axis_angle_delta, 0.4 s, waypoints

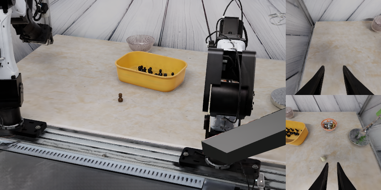R 261 -287 155, 77 0 -64, 0 -100 0, 23. L 441 422 111, 76 0 -65, 0 -100 0, 43. Camera -965 -406 731, 84 27 -47, 30 -95 0

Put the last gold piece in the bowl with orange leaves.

done
